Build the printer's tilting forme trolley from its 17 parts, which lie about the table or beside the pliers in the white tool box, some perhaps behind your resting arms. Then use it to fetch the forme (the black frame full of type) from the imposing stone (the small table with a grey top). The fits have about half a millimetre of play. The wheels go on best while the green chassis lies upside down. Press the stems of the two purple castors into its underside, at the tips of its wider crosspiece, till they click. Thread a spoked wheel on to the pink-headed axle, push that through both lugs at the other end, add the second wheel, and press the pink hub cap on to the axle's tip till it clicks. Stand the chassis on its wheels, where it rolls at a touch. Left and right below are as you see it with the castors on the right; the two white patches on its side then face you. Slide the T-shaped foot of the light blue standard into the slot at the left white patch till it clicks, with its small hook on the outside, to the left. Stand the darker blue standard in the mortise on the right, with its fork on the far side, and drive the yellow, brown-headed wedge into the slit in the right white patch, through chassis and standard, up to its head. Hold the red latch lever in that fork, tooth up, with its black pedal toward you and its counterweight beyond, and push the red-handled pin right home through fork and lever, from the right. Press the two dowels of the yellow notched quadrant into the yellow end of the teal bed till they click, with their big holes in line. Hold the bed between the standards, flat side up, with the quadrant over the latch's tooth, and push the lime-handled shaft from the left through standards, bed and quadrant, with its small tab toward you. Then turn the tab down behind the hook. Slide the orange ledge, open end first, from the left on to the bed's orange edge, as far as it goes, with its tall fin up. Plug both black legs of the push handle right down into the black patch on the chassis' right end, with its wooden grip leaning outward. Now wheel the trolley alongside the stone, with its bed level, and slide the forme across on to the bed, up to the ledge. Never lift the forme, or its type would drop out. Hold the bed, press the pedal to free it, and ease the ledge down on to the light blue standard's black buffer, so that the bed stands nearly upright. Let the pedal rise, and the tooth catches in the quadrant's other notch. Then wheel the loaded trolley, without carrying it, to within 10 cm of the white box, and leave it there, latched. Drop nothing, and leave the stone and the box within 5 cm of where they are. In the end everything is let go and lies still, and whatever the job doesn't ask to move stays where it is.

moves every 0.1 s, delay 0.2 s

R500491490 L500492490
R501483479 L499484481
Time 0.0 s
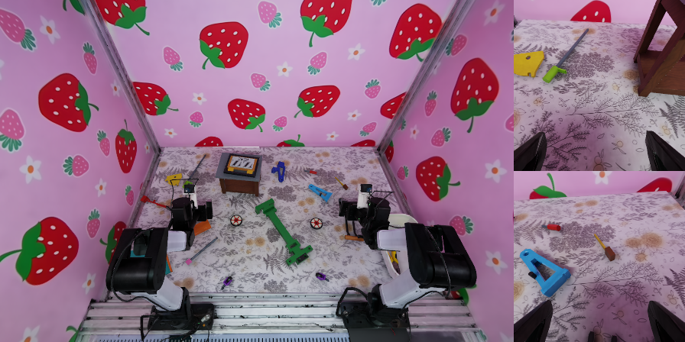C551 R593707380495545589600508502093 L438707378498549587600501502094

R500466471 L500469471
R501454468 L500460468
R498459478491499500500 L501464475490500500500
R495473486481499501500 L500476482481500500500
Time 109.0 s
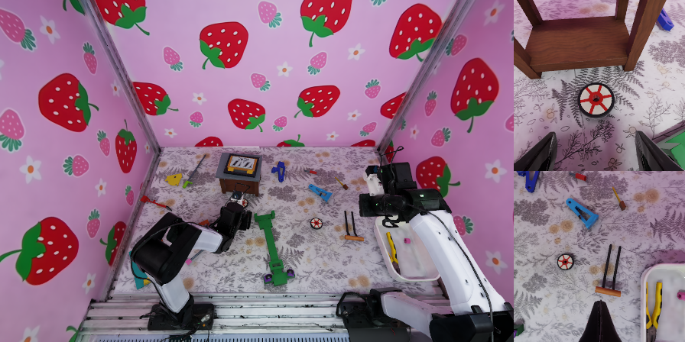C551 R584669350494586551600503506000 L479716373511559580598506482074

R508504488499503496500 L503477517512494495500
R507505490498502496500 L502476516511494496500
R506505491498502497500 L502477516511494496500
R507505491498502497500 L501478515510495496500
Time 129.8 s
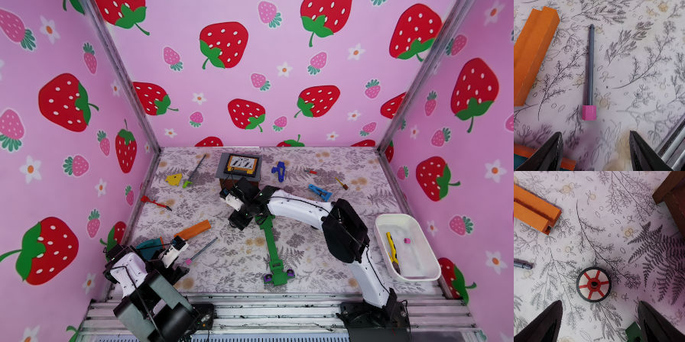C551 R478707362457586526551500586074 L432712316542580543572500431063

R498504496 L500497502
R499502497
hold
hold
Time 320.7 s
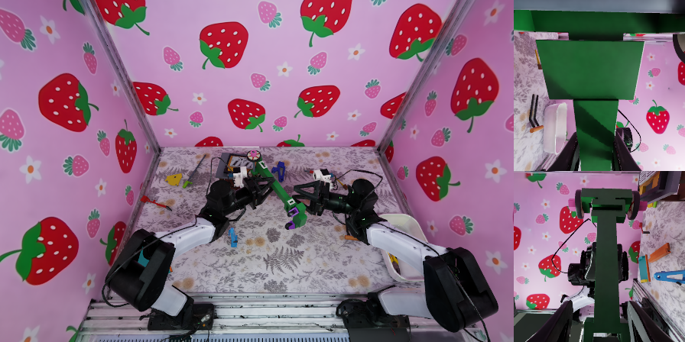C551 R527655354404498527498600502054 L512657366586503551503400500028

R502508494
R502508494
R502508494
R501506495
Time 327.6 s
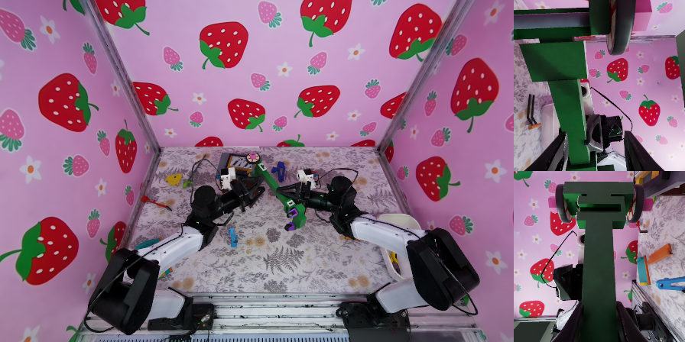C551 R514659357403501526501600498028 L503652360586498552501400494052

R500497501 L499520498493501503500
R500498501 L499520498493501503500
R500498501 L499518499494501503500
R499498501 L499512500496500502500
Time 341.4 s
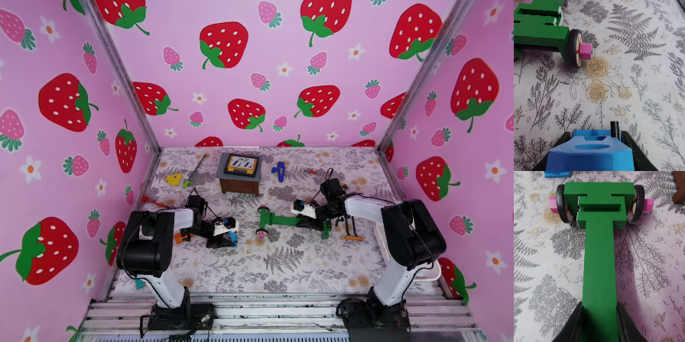C551 R537713357428569506508500600028 L475717342577564503501503400039

L500499500500500500462
L500499500500500500462
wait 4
L501485500
L502470501
L519457503501502501490
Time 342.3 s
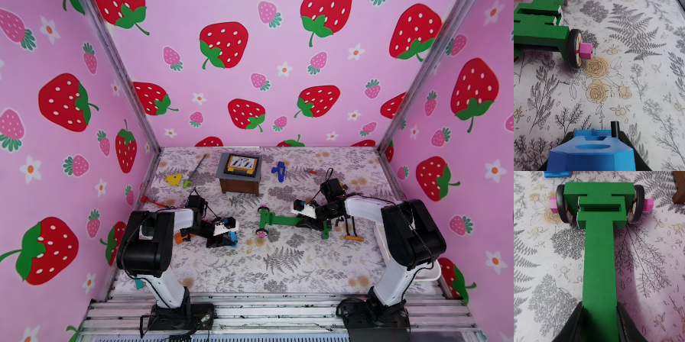C551 R537713357428569506508500600028 L475717341576564503501503400039

L535450507502503502490
L545461503501503502490
L543474500499501502490
L528486501498498502490
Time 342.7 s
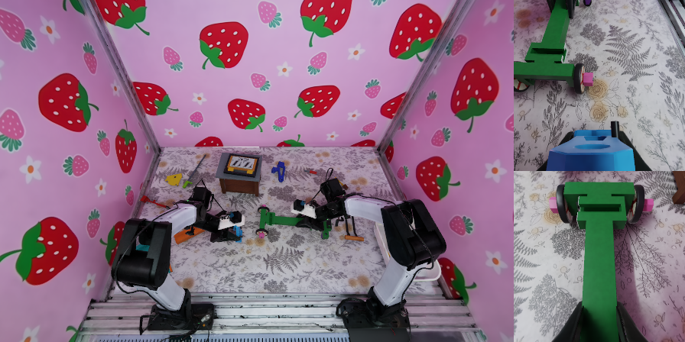C551 R537713357428569506508500600028 L483706342576565500496506400039

L527489506500497501490
L530487509503497500490
L536488509505498498490
L540489507505499497490
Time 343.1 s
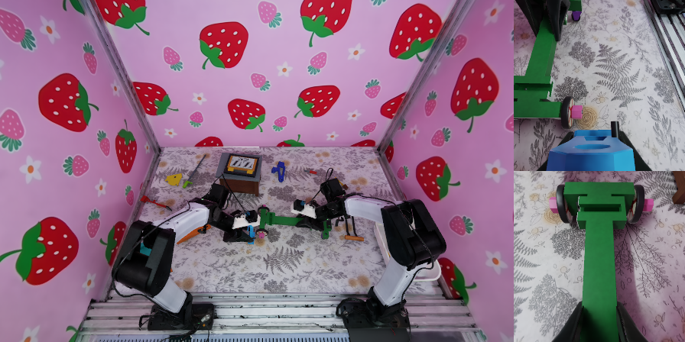C551 R537713357428569506508500600028 L494703339574567495493500400039

L529490510505497497490
L524498513505497497490
L521504515505497497490
L520508514505498497490
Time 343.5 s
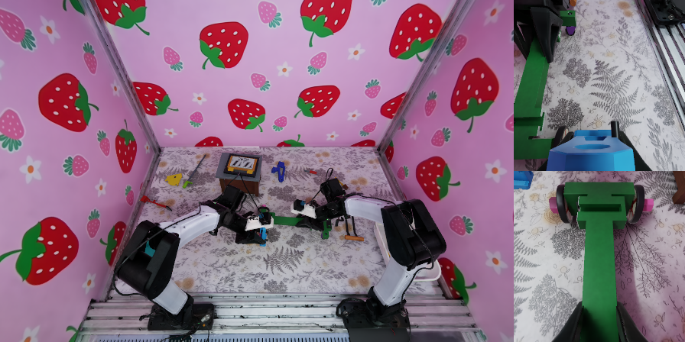C551 R537713357428569506508500600028 L504701336574567493491500400039

L515507515505498497490
L509505518505498497490
L505504518504498497490
L503503518504499497490
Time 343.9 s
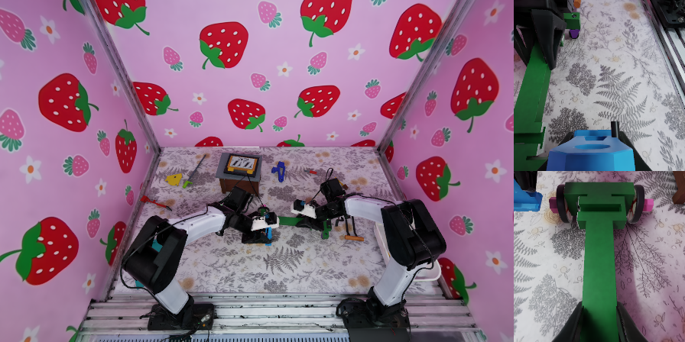C551 R537713357428569506508500600028 L509705339575566495493501400039

L503501518504499497490
L503498520505499497490
L504497521506500496490
L505495519506500496490
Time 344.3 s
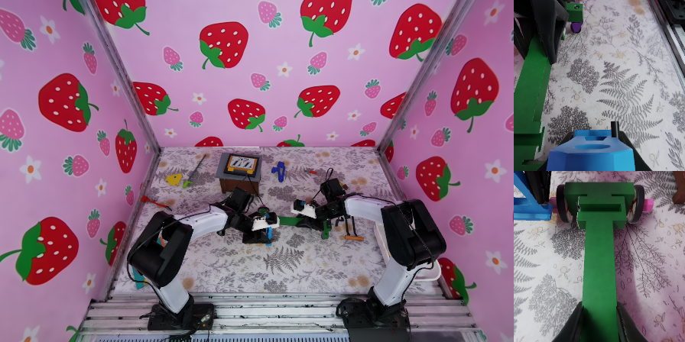C551 R537713357428569506508500600028 L508708340574567494494499400039

L505494516506500496490
L504492515506500496490
L504491515507500496490
L504491515507500496490
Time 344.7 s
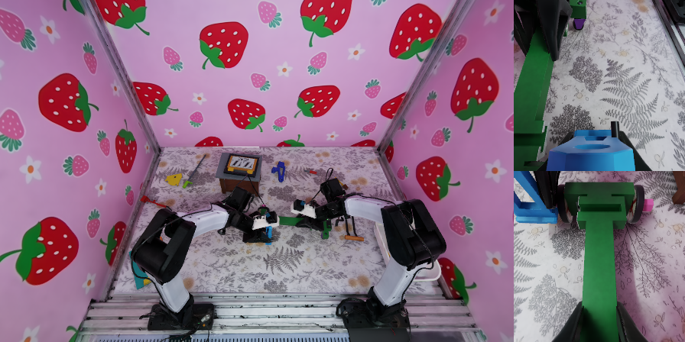C551 R537713357428569506508500600028 L509709341574567494494498400039

L504491515507500496490
L504491515507500496490
L505491514506500496490
L505492512506501496490
R500501497 L505493510506501497490
R500501496 L503494508505500498490
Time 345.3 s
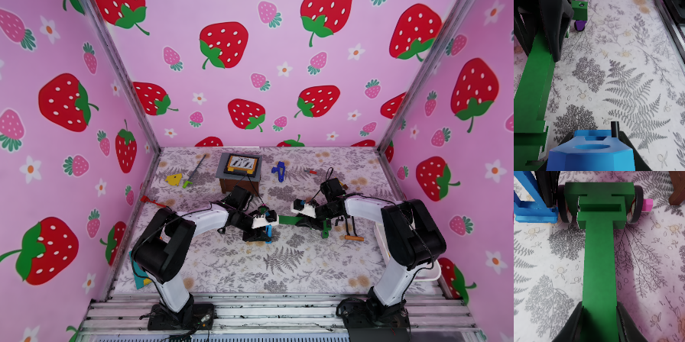C551 R537713358428569508509498600028 L509708342574567495494499400039

R500501495 L502496506503500499490
R500500497 L497505494497500502490
L495510486494500504490
L495510486493500504490
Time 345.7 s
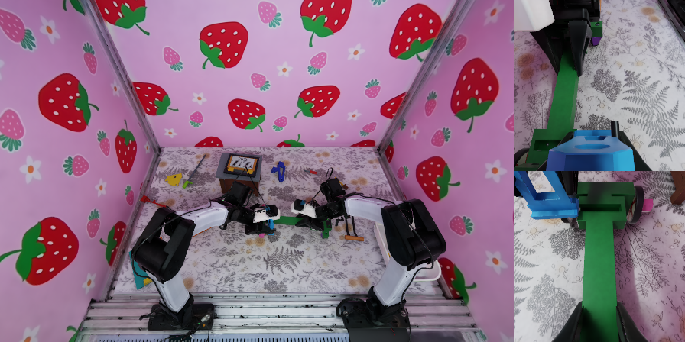C551 R537713358428569506508499600028 L511704348578562501494510401039

L495510487493500504490
L495509489494500503490
L496507492496500502490
L498504495
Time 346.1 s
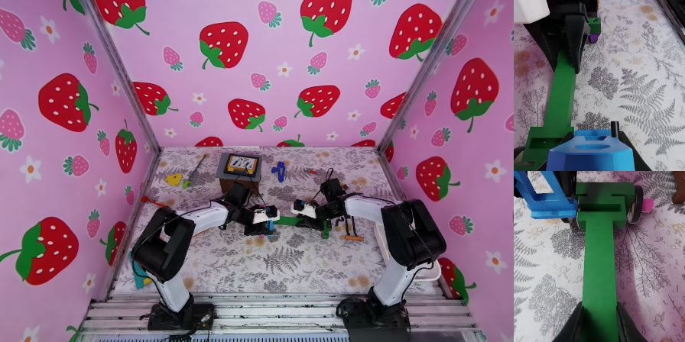C551 R537713357428569506508500600028 L510705347577564500493507400039

L500501498
hold
hold
L501499502
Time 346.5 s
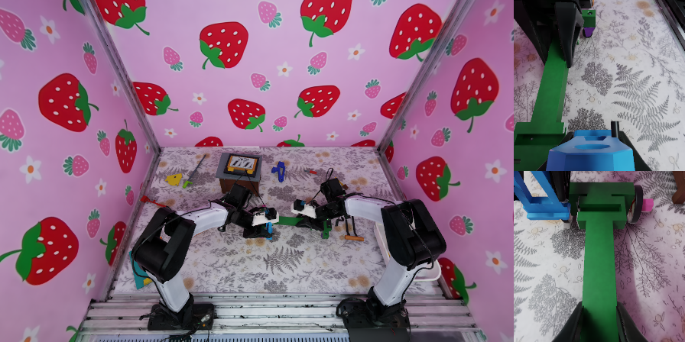C551 R537713357428569506508500600028 L509707345576565498493504400039

L501500504
L502500505500501499490
L502500507
L503500508
L503499508
L502498509
L502498510
L502497512
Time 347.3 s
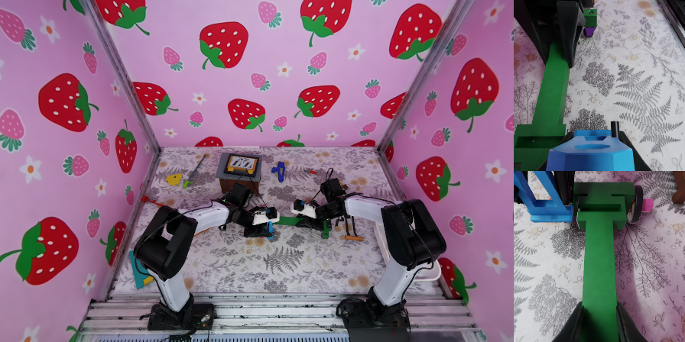C551 R537713357428569506508500600028 L510708346576565497493504400039

L502497513
L501496511
L501497508
L501497508
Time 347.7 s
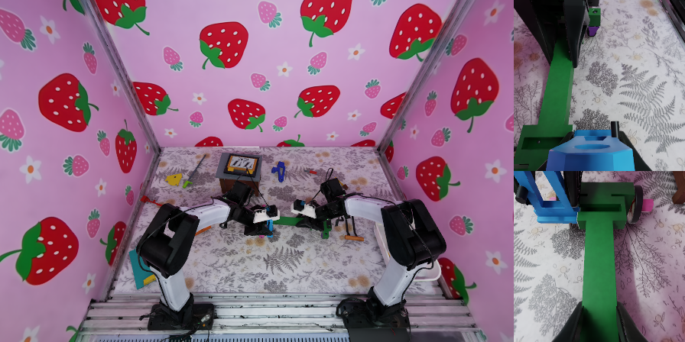C551 R537713357428569506508500600028 L510708348576565496493503400039

L501497508
L501497508
L501497508
L501497508
L501497508503500498490
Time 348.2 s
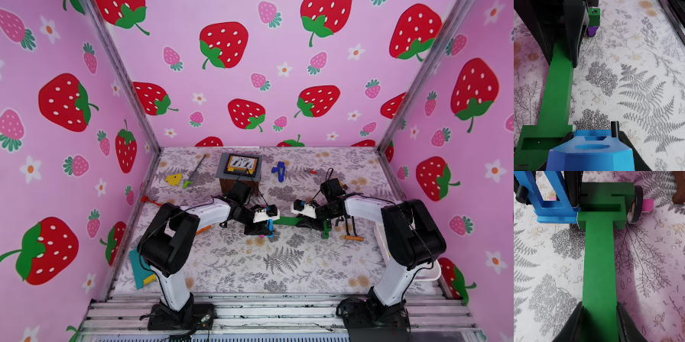C551 R537713357428569506508500600028 L510708348576565495492502400039

L502497507504500499490
L502497507504500499490
L502497507504500499490
L502497507504500499490
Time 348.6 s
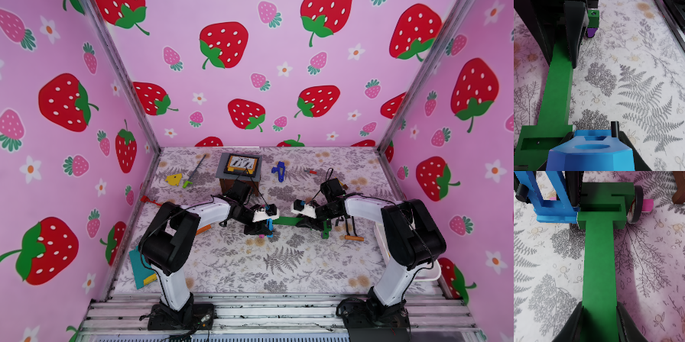C551 R537713357428569506508500600028 L510708348576564494491501400039

L501498506503499500490
L501498506
L501498505
L502499504
L503500503
L503500502
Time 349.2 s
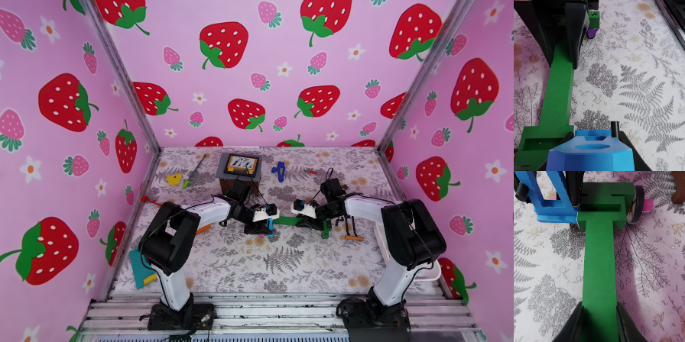C551 R537713358428569507508499600028 L510707348576564495491502400039

L504500501
L505499500
L505498500
L503497500
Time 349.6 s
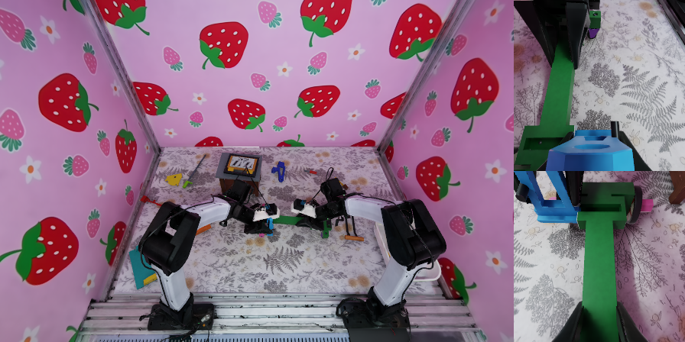C551 R537713358428569507509499600028 L510707349576564496492503400039

L501496501
L500496501
L499495501
L498497501
L497498501
L497500501
L498501500
L501503498
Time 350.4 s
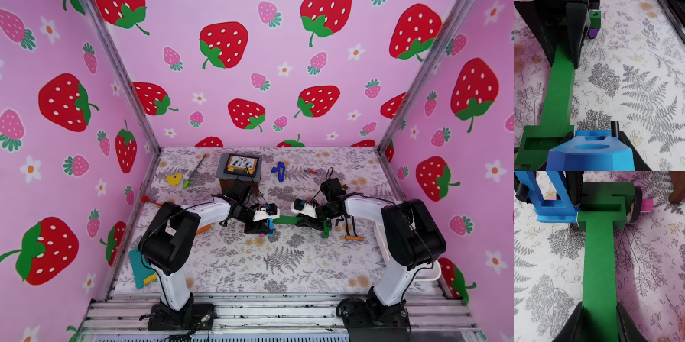C551 R537713358428569507509499600028 L510707349577564496492504400039

R501500502 L503504491497501500490
R501500504 L505503490496501500490
R501500504 L507502490496501500490
R501500504 L506500490496501500490
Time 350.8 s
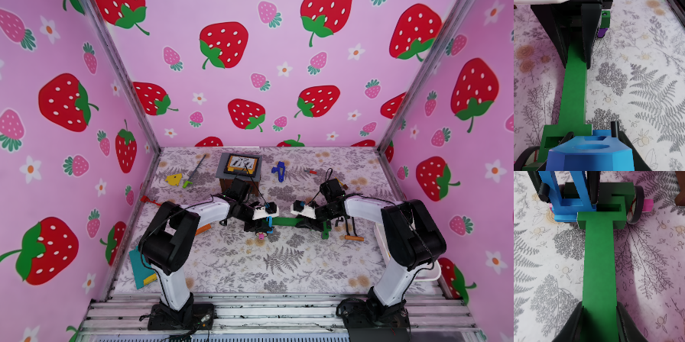C551 R536713357428569505507499600028 L510707352577564499493507401039

R501500504 L505498490496501500490
R501500504 L503497490497502500490
R501500504 L501495491497502500490
R501500504 L499495491496502500490
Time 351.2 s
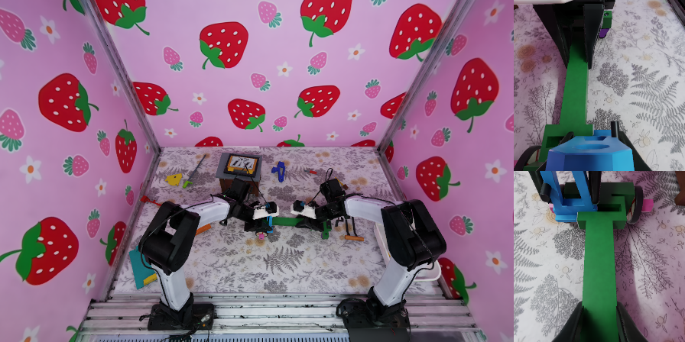C551 R536713357428569505507499600028 L510707352577564500494507400039

R500500503 L498496490496502500490
R501500503 L498497489496502500490
R501500503 L497499489496502499490
R501501502 L498501489496502499490
L500503488496502499490
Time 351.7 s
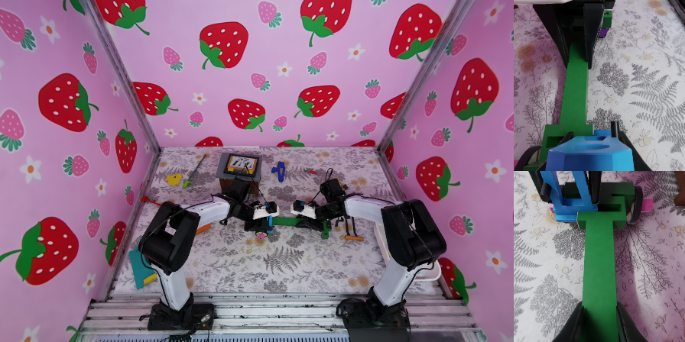C551 R536713357428569506507499600028 L510707352576565500494507400039

L501501488496502499490
L503500488496502499490
L502500487496502500490
L502500487496502500490
L502500487496502500490
L502500487496502500490
L502500487496502500490
L501500488496502500490
L501500489496501500490
L501500489496501500490
L501500490496501500490
L500500490497502499490
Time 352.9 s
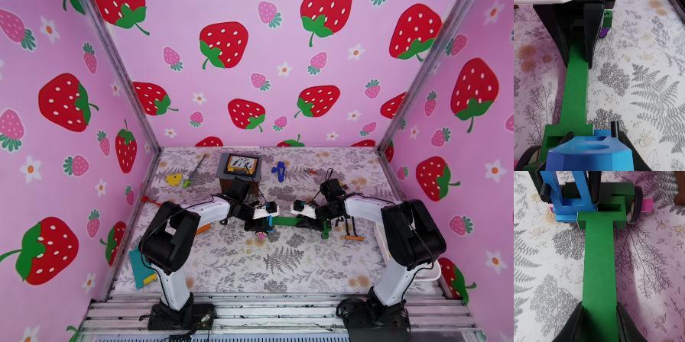C551 R536713357428569505507500600028 L510707352576565500494507400039

R500500502 L500499491497502499490
R500500502 L500500491497502499490
R500500502 L500500492497502500490
R500500502 L500500492497502500490
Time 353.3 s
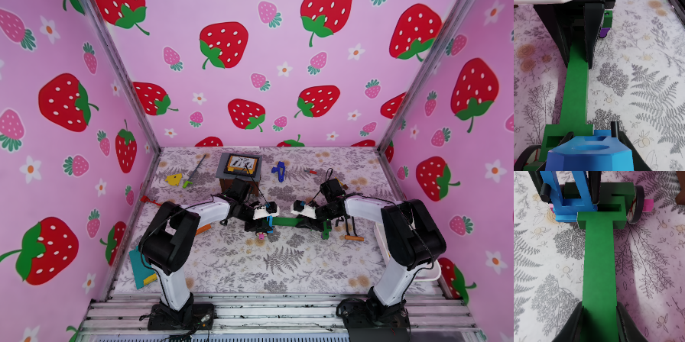C551 R536713357428569505507500600028 L510707352576565500494507400039

R500500502 L501500493
R500500503 L501499494
R500500503 L501499494
R500500503 L501499495
R500500503 L501499496
R500500504 L501499496
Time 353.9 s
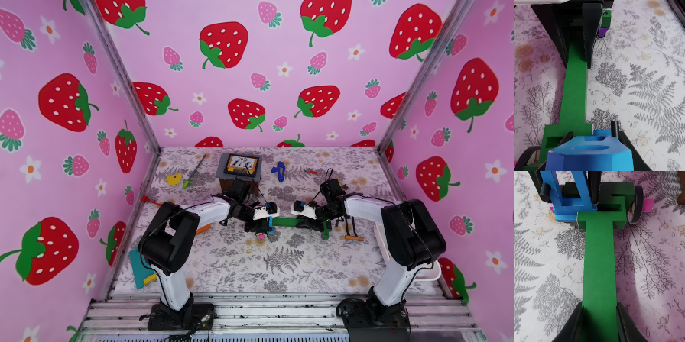C551 R536713356428569504506500600028 L510707351576565499494506400039

R500500504 L501499497
R500500504 L501499497
R500500504 L501500503
R500500504 L502500507503499499490
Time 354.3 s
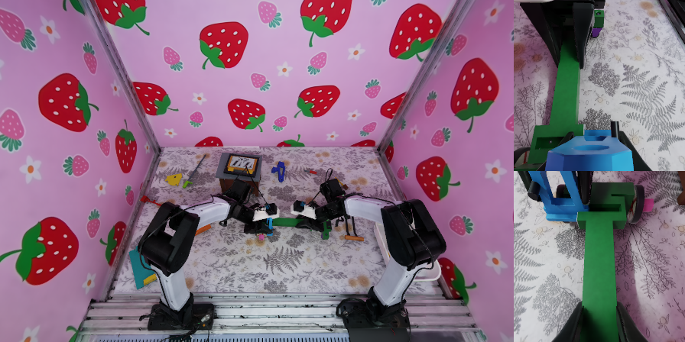C551 R536713356428569504506500600028 L510707348576565495492502400039

R500499503 L502500508504499499490
R500500503 L502500507503499499490
R500500503 L502500507503499499490
R500500503 L501500507503499499490
R500500502 L501500506
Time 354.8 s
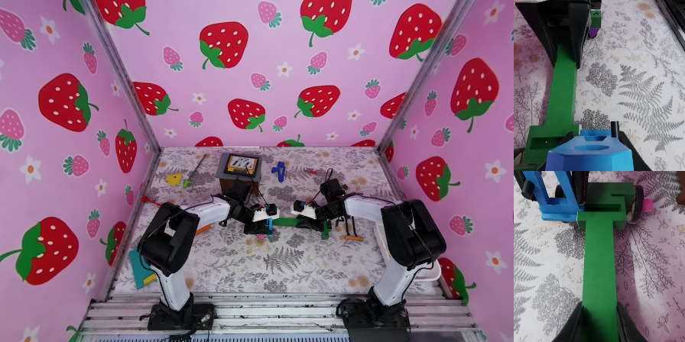C551 R537713357428569505507500600028 L510707348576565495492502400039

R499500502 L501500505
L501500505
L500500504
L500500503
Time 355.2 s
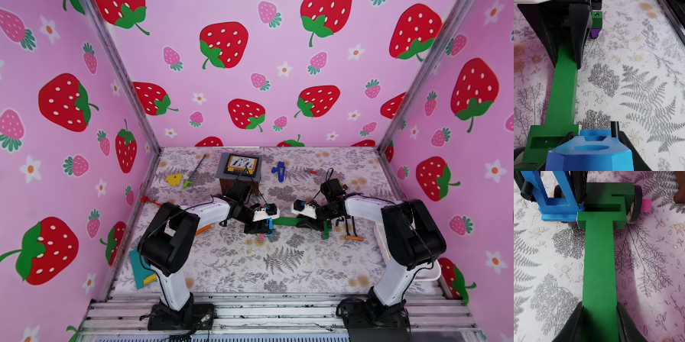C551 R537713357428569505508500600028 L510707349576564496492503400039

L500500503
L500500502500499500514
L500500502500500500506
L500500501500500500505
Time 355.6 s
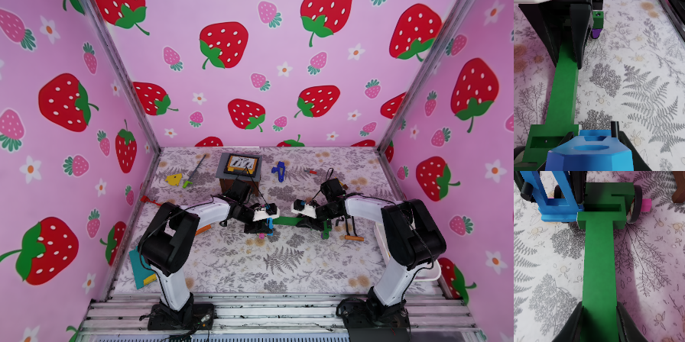C551 R537713357428569506509500600028 L510707349576564497492504400039

L496504500499499503500
R499500498 L494506501498498504500
R499500498 L494506501498498504500
R499500498 L494506501499498504500
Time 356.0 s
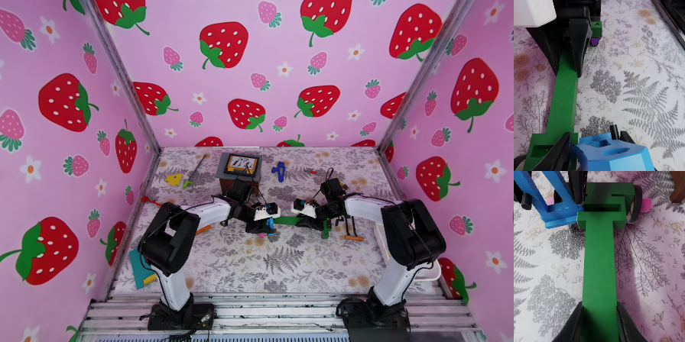C551 R537713358428569507509500600028 L512705349579562496491506401045

R500500498 L495506505499498504500
R500500498 L495505510499498503500
R500500498 L496503514
R500500498 L496502518
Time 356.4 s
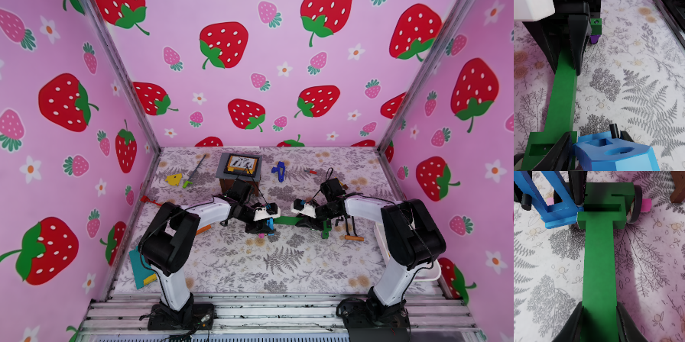C551 R537713358428569507509500600028 L511706349578563496491504401045

R500500498 L496502519
R500500498 L497502521503499501500
R500500498 L497502525505498501500
R500500498 L496502528507498501500
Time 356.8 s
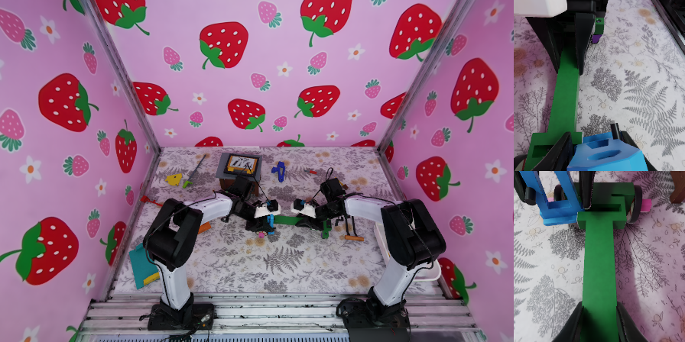C551 R537713358428569507509500600028 L512706351577563492490499400045

R500500497 L496502528508497502500
R499500496 L496501530511497501500
R499500496 L497499531513496501500
R499500496 L497499531513496501500
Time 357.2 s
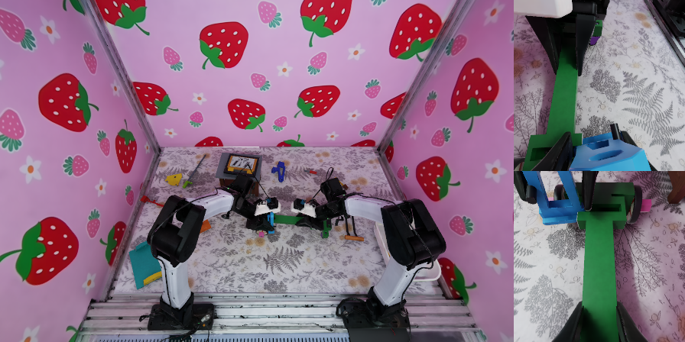C551 R537713359428569507510499600028 L512706352578562488488495401045

R499500496 L497499531513495501500
R499500496 L496499530513495501500
R499500496 L497500528512496501500
R499500496 L497501527511496501500
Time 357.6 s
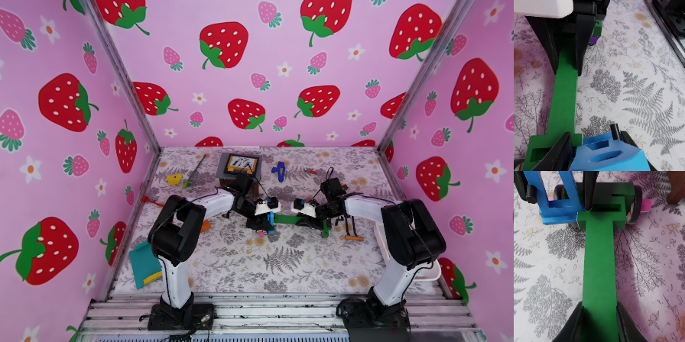C551 R537713359428569508509499600028 L512706352578562488488495401045

R500500496 L497502525511496501500
R499500496 L497502524510496501500
R500500496 L497502524510496501500
R500500496 L497502524511496502500
R500500496 L497502524511496502500
R500500496 L497502524510496502500
R500500496 L497502524510496501500
R500500496 L497502524511496501500
R500500496 L497502524511496502500
R500500496 L497502525511496502500
R500500496 L499501528510496501500
R500501496 L502500532510496501500
R500501496 L504499536511496501500
R499500496 L505498540512496501500
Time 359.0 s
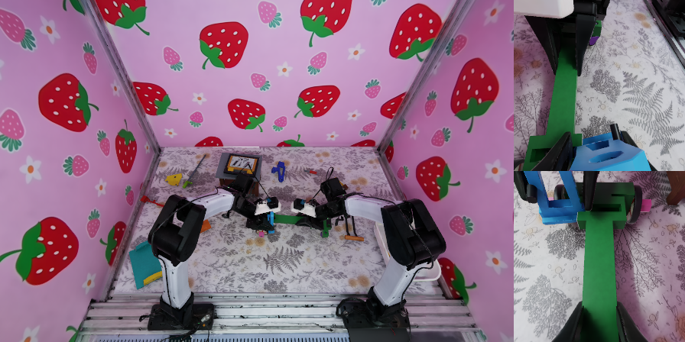C551 R537713359428569508509498600028 L512706352577562487488493401045

R499502493498499500490 L504495543516495500500
R498503489497498500490 L502494546519495499500
R497504486495497500490 L502492548522495498500
R496505483494497500490 L503490552524494498500
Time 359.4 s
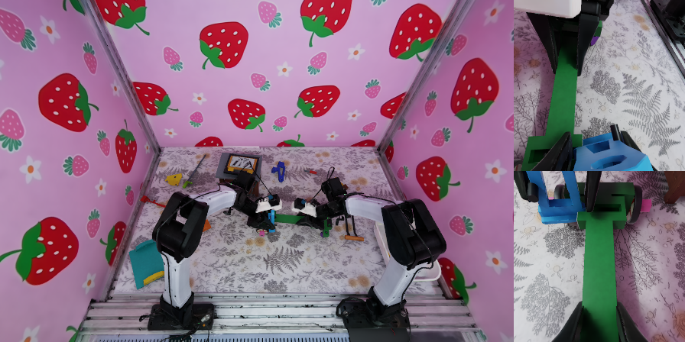C551 R537713359428569509510498599028 L513706353577562484488490401045

R497505483494497500490 L503490552524494498500
R497505483495497500490 L503490552524494497500
R497504486495497500490 L503492548522494498500
R498503488496497500490 L503493545521495498500
R498502490497498500490 L503494543520495499500
R498502490497498500490 L503495542519495499500
R498502492498498500490 L503497539518495499500
R499501494 L502498536517495500500
R499501494 L502498535516495500500
R498501494 L502498536517495500500
R498501494 L502498536517495500500
R499501494 L502498536517495500500
R499501494 L502498536517495500500
R498501494 L502498536517495500500
R498501494 L502498536517495500500
R499501494 L502498536517495500500
R499501494 L502498536517495500500
R498501494 L501499528514496500460
R498501494 L500499521511497500460
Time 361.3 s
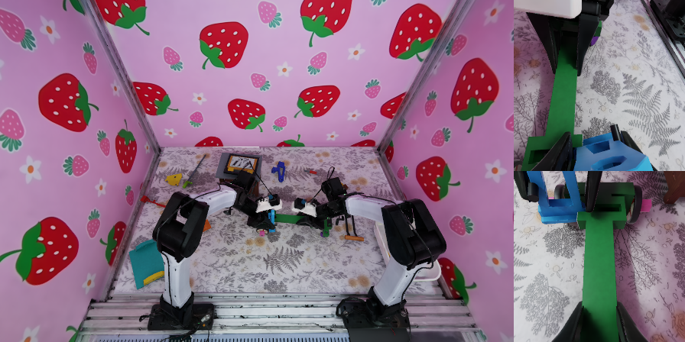C551 R537713360428569509510497600028 L513706353577562484488490401045

R498501493 L500499522512497500462
R498501493 L499500517510497500462
R498501493 L499500512508498500462
R498501493 L498501509507498501490
R498501493 L498501509507498501490
R498501493 L497501506505498501490
R498501493 L497501503504498501490
R498501493 L497501500503499501490
R498501493 L496501497
R498501494 L496501496501499501490
